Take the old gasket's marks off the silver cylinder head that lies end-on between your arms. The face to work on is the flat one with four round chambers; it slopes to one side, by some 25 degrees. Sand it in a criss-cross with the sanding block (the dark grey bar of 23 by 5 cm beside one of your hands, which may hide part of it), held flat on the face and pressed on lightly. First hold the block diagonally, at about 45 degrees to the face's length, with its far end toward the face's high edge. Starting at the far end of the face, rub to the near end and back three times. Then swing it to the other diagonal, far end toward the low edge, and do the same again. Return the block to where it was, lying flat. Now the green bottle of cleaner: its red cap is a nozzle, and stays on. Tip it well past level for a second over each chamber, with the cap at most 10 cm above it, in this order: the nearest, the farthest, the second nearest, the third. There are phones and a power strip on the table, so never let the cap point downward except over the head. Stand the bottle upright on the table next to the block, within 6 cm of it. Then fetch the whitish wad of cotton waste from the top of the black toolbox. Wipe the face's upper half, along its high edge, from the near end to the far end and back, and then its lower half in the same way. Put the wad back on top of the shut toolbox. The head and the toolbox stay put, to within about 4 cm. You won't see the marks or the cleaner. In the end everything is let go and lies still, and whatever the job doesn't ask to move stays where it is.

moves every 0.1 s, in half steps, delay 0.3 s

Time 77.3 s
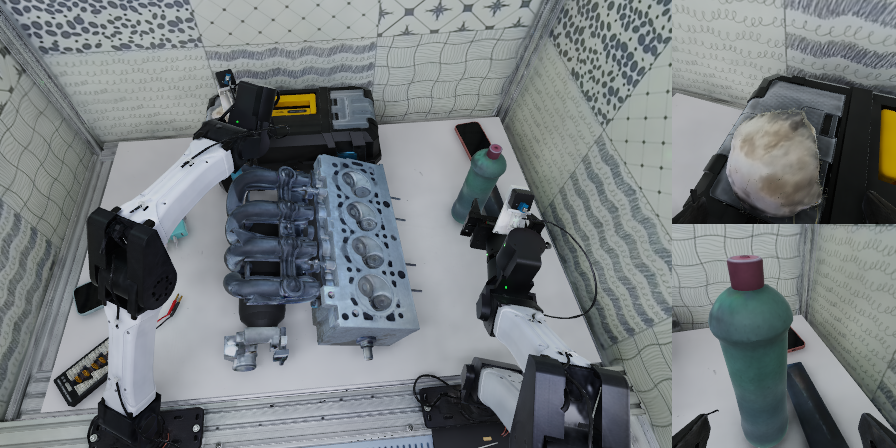C558 R581668368522516596597501478087 L443658417462550578591504542088

L497502516
L499500510502504498495
L499502510500504498495
L497502510500504498494
L499500508500504498494
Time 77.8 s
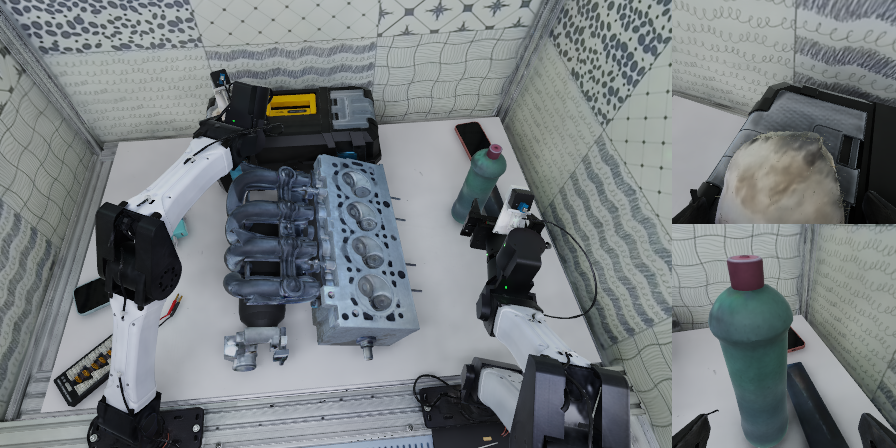C558 R581668368522516596597501478087 L439660422460548578590502544087

L498500506500504500494
L496500506500502500494
L498500504502500500494
L498500502500500500494
L500500500500500500494
